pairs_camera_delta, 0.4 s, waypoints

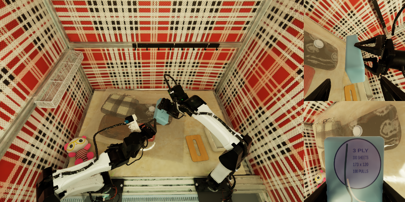R 73 52 793, -42 18 89, 83 48 30, 75. L -11 118 710, 43 -57 70, 61 -39 -69, 76. Camera 912, 1 -63 -78

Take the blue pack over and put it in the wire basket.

R: position x=-8 y=-20 z=-15 rotation rx=+3.4 ry=-0.5 rz=+2.5 grip=-10 | L: position x=+3 y=-12 z=-6 rotation rx=+0.9 ry=+0.7 rz=-1.7 grip=-1
